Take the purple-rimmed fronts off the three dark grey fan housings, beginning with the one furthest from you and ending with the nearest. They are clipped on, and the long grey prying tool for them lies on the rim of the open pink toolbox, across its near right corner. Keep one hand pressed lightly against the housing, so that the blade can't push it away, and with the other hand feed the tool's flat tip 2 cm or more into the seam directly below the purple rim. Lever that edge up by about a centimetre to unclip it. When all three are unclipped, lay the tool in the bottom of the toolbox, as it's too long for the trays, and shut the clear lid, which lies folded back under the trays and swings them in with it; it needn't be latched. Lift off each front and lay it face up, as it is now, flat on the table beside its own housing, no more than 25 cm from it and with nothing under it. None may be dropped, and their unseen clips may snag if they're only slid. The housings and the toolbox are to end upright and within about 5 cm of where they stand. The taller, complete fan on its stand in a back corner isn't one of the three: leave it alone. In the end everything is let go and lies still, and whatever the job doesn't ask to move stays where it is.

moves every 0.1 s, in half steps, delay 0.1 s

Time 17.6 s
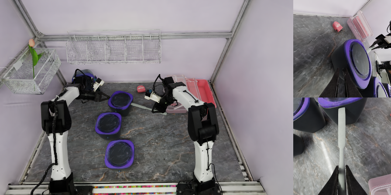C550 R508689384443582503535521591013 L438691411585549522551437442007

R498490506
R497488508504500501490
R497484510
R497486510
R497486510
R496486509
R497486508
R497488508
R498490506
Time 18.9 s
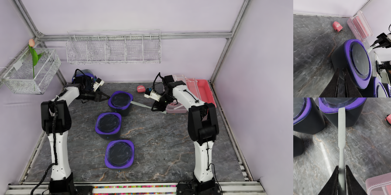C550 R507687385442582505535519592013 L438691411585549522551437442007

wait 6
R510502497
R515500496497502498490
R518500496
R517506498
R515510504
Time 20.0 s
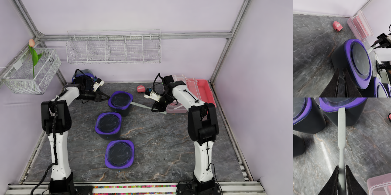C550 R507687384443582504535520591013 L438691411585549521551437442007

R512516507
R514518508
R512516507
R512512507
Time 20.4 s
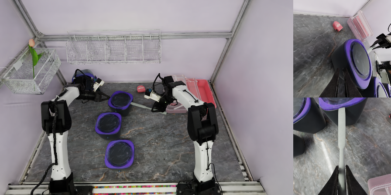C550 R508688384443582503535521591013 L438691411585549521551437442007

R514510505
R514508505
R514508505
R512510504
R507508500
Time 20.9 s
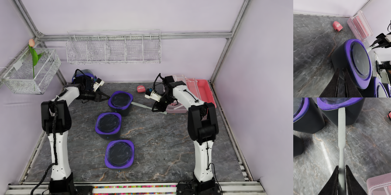C550 R508688385443582504536520591013 L438691411585549521551437442007

R504508498
R502506497
hold
hold
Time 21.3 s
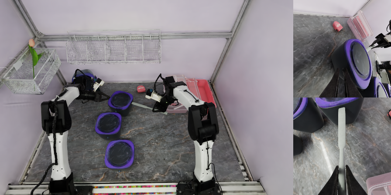C550 R509689385443582504536520591013 L438691411585549521551437442007

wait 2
R494498498
R488498493499498502490
R482498491
R486498492
R486498492
R488496493
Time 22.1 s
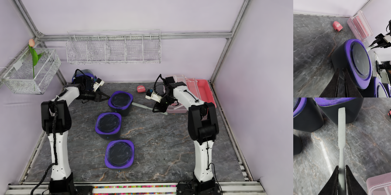C550 R509690385443582504536520591013 L438691411585549521551437442007

R488496493
R488496493
R486494495
R487490498500498500490
R489488502
R494486505502500501490
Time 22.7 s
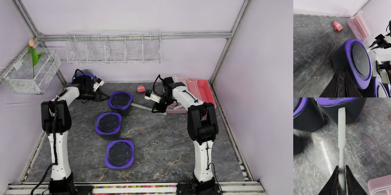C550 R508690384443582503535520592013 L438691411585549521551437442007

R497484510
R499482512503500502490
R499482512
R499484512
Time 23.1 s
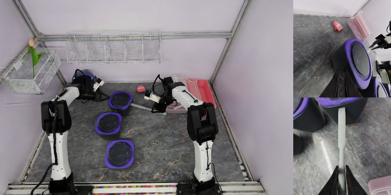C550 R508690384443582503534521592013 L438691411585549521551437442007

R498486513
R498486513
R499486512
R497488510506502502490
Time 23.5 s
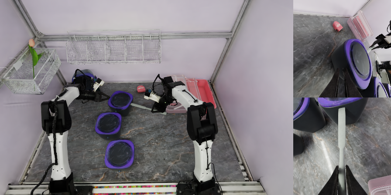C550 R507689384444583502534521592013 L438691411585549521551437442007

R498492509
R500494507
R499494504
R500494503
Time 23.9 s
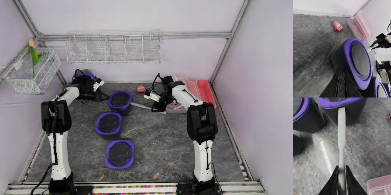C550 R507689385443582504534520592013 L438691411585549521551437442007

R500496500
R501496498
R500496497
R501496496
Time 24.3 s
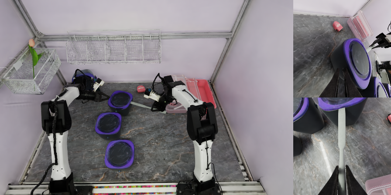C550 R507689386443582505535519592013 L438691411585549521551437442007

R501496496
R501496496
R499496494
R501496496
R501496496
R501496496
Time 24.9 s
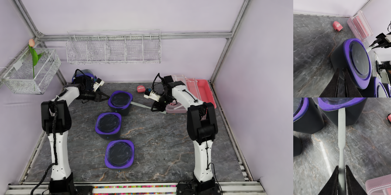C550 R507689386443582505535519592013 L438691411585549521551437442007

R501496496
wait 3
L508500496
L516500495
R494496495 L515502494
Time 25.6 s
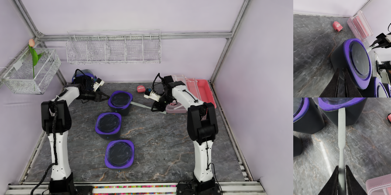C550 R507688386443582505535519592013 L438691411585548522551437442007

R488494493497502500490 L512502491
R482494494 L503496492
R475492496497504500490 L500494493
R470494500 L500494493
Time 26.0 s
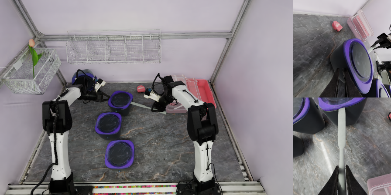C550 R507688385443582504536521591013 L440692411585548521551437441007

R466494505 L502494491
R470496507 L502492491
R466500512 L503488492
R464504515506496502490 L504482495
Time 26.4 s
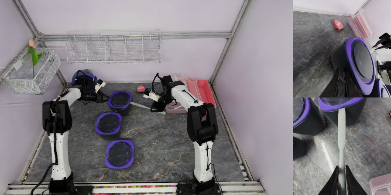C550 R506687384444583504539522589013 L439694411584549521552436443007

R462504517507496500490 L502480497
R460508520506494502490 L505482496
R459512524508494503490 L506482495
R459514524508494503490 L508484496
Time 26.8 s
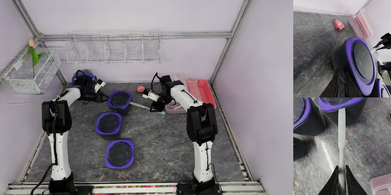C550 R505687384445583504539522589013 L439693411583551522553437443006

R462518524505496504490 L508486496502502494500
R463520522505496504490 L508488496502502494500
R465518524506496505490 L508492499501502496500
R464518521506494505490 L507494500
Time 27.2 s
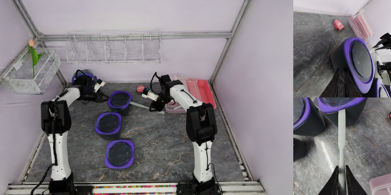C550 R505686384445584504540522589013 L439692410584550522553437443006

R466518522506494505490 L506496502
R466516522506494505490 L506496502
R467516520506494505490 L506496502
R470514517506494505490 L506498502
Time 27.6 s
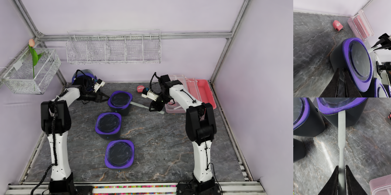C550 R504687385445584504540521589013 L439692410584549522552436443006

R472512514505494506490 L506498502
R476508512504496505490 L506500502
R478506509505496504490 L504500501
R481504506505496504490 L504500501
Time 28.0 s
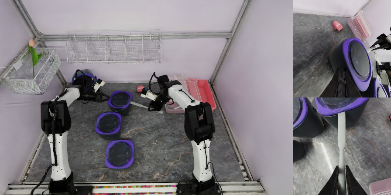C550 R503688386445583504539521590013 L439691410584549522552436443006

R484502505 L504502501
R489500502 L504502501
R496498499 L504502501
L503504500
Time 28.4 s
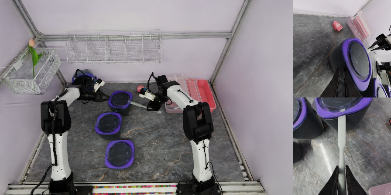C550 R500689387444583506537519591013 L439691410585548522552436443006

R505498496 L503504500
R514498495 L494508501
R526502495494504495490 L482512504
R528504496492506494490 L478512506499494504500
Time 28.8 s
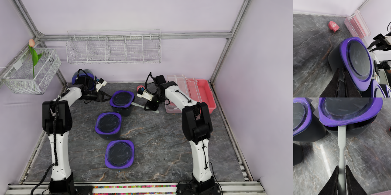C550 R496688387441580506534518592013 L443690409586547520549436441006

R525504494492504494490 L478512506499494504500
R521504496495504494490 L484512505
R514502498 L484512505
R508502499 L489512504
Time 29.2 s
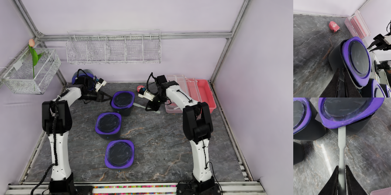C550 R499688387442581504536521591013 L442690410586547520549436441006

R504502501 L489510504
R503500502 L490510503
L493510502
L497508500
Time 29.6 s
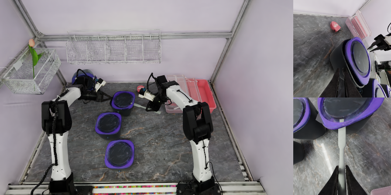C550 R499689386443582504536521591013 L441690410585548521550436442006

L500506500
L501506498
L501504498
hold
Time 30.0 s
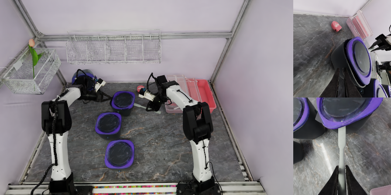C550 R500689386443582504536520591013 L440691410585548522551437442006

hold
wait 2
R494500505506498512490
R487504510510496523490
R480502510507496520490
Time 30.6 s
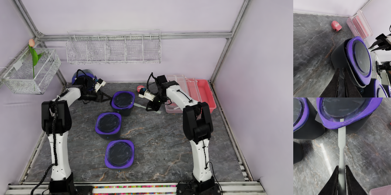C550 R499689387442582505536520591013 L440691410585548522551436442006

R477492508502496514490
R474484508501498506490 L473498490498500499539
R472484507 L447496477498500499539
R472498501494498501490 L430494470500500497522
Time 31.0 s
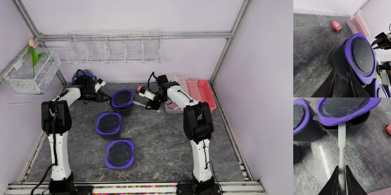C550 R498687390439578509535517592013 L439691410585549522551436443034

R470512493488498496490 L446490469491492486500
R471518496485500494490 L476482472484486475500
R471522496486502492490 L502472474480480467500
R470524497486502492490 L514456485482474464500
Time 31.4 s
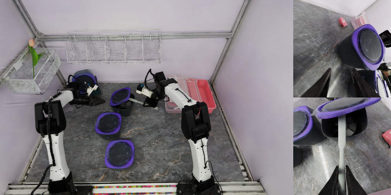C550 R494684392439579509534516593013 L429696405585547524553429453045

R478526493486502495490 L512446494485470461500
R484526491488502496490 L510442503485470461500
R493526490488502499490 L507444508486468459500
R494524491490502497490 L503448510485468461500
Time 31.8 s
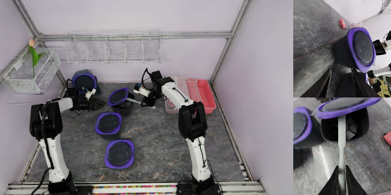C550 R492684392441580508534516593013 L432695400587537531546415473045

R493524492491502498490 L501448506485468461500
R493524492491502498490 L498444509486468462500
R492520494493500500490 L498442509488468463500
R494516495 L498442509488468463500
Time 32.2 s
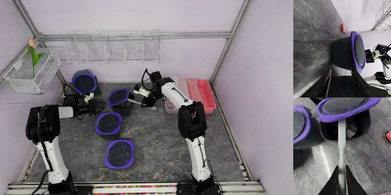C550 R492686392442581506535518592013 L433694397587528542533406495045

R495508496 L496446515495476474500
L496448515494474475500
R498496499 L496450512492470474500
R498496499 L497456508494476481500
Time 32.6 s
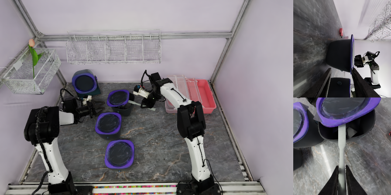C550 R491688391442582505535520591013 L432692396584520551518402509045

R498496499 L499460512501484488500
R498496499 L498458519511492496500
R498496499 L501464516513494500500
R498496499 L502470511512496501500
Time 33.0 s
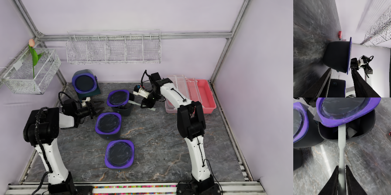C550 R491688391442582505535520591013 L432690396581517556510402515045

R498496499 L503474510510498503500
R498496499 L502478507509498502500
R498496499 L501484506506500502500
L499492504
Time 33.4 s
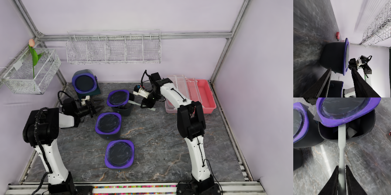C550 R491688391442581505535520591013 L432687397580515558511401512045

hold
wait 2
L515498524
L532498544
L543502550
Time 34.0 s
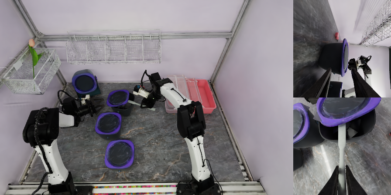C550 R491688391442581504535520591013 L433685399580515558511401509045

L541522541494498498500
L533546530485496496500
L531550526482496497500
L523542520487498498500
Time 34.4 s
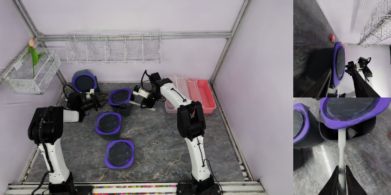C550 R491688391442581504535521591013 L440682405581513558512401505045

L509534514490498497500
L498526509490498497483
L496522505488498499483
L496514502488498499462
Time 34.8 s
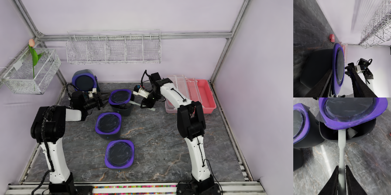C550 R491688391442581504535521591013 L442682407580513558512401506034

L494506501491498498472
L493494500491498498489
R500498503 L493488500493498500500
R500498503 L496476499
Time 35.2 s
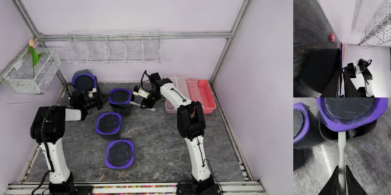C550 R491688391442581504535521591013 L442682407580514558511401509005

R502498504 L497462500
L496466502
L498474503
L498488503
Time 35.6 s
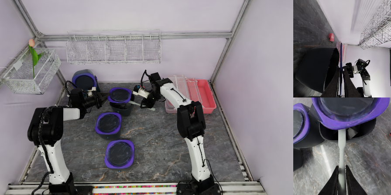C550 R491688391442581504535520592013 L442678407580515558511401511005

hold
L496496502
L496494502
L498494503
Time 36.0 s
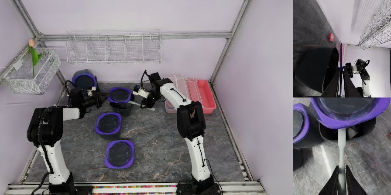C550 R491688391442581504535520592013 L442677407580516557511401512005

L498494503
L499496502
L497498500
hold
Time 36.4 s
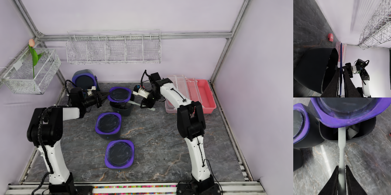C550 R491688391442581504535520592013 L442677407580516558511401511005

hold
R527498488 L472500497500498500496
R555496477498500499490 L446500492500494500496
R580494467498502496490 L427500487500492500496
R589488472 L423502479500494500496
R588490469 L432510474500496500496
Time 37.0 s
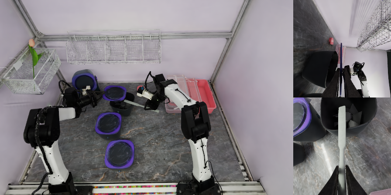C550 R499687387443582504536521591013 L433675408577515562510401511005

R582498464500498497490 L439516471497498500496
R555506451497488498490 L434520471497498500496
R529512442497478498490 L428516469497498500496
R509514444496476499490 L442516471497498500496
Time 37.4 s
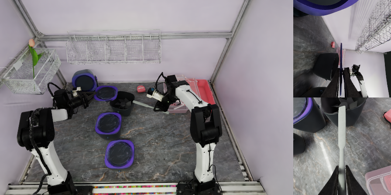C550 R512685383443582505536519591013 L420675406573514567509401511005

R486518432496466499490 L443522472497498500496
R470520420496458499490 L446528472497498500496
R470516430496464499490 L466528475
R465516424496462499490 L464542475494500501496
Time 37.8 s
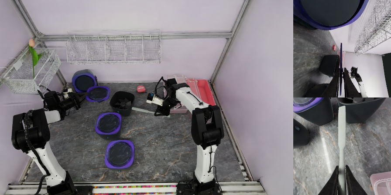C550 R511687375444583497522518596013 L408675404569514571509401511005

R466516419496458499490 L465554476490502503496
R475514434494468501490 L478554479490504503496
R483510452494478501490 L482578481485504506496
R495506474493490500490 L491596486482506507496
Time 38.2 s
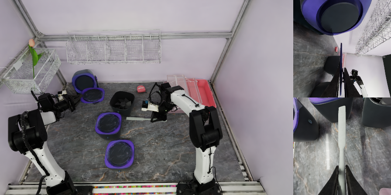C550 R505689366445583488504517598013 L401677402566516573512401511005

R500504483494496498490 L500612487480508507496
R500504483493498500490 L500618490480506507496
R501504486493498500490 L503608490481504508496
R501504486493498500490 L503584492485504506496
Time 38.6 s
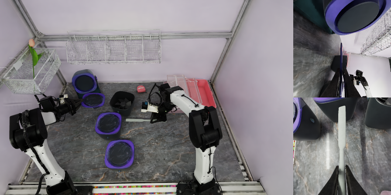C550 R505689365445582486502518598013 L400689401567524570516403518005

R500504487 L504570495489502504496
R499504492 L504564495490502503496
R498504496 L505566494490502503496
R500504497 L506566495492502501496
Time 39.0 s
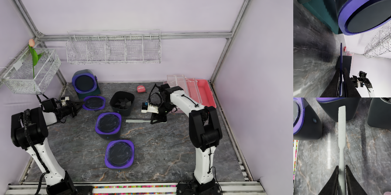C550 R505689364445582484501520598013 L399693401566528570519404520005

R498504499 L508562493492504501496
L508560493493504500496
L508558493493504500496
L506556495494502498496
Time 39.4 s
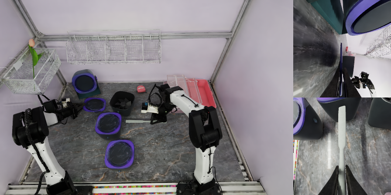C550 R505689363445582484501520598013 L399697401566529569520404521005

L508550496494502498496
L506542495
L508538493
L508538493494502498496
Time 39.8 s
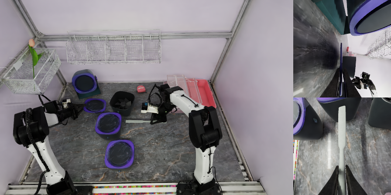C550 R505689363445582484501520598013 L399699401566529569520404521005

L508538493494502498496
L508538493494502498496
L509534492494502498496
L508524493
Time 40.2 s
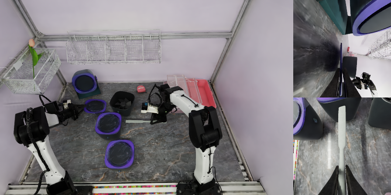C550 R505689363445582484501520598013 L399701401566529569520404522005

L505514494
L505514494
L505512494
L503512492
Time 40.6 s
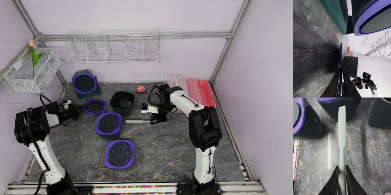C550 R505689363445582484501520598013 L399702401566529569520404521005

L503512492
L504512495
L504512495494500498496
L504512495494500498496
